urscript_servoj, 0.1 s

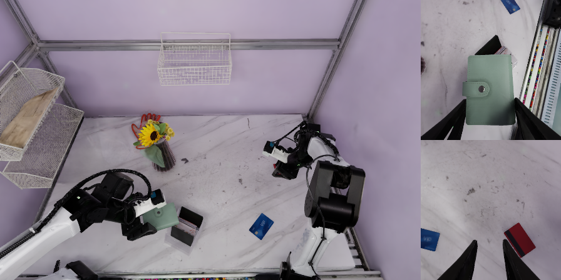R joints -15 107 79 -55 -26 -75, 376 -323 90, 21 40 -89, 88 -47 -1, 39. L joints -32 62 46 -50 20 33, 172 119 141, 14 -51 -85, -94 -33 4, 75. Camera -115 -65 882, 63 -1 -78, -2 -100 0
servoj([-0.2643, 1.8761, 1.3817, -0.9595, -0.4582, -1.3113]) # right
rq_move(152) # right
servoj([-0.5657, 1.0744, 0.8017, -0.8668, 0.3496, 0.5680]) # left
rq_move(54) # left

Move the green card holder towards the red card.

servoj([-0.2695, 1.8856, 1.3896, -0.9673, -0.4723, -1.3211]) # right
rq_move(154) # right
servoj([-0.7657, 1.1532, 0.8446, -0.6891, 0.1345, 0.2082]) # left
rq_move(62) # left
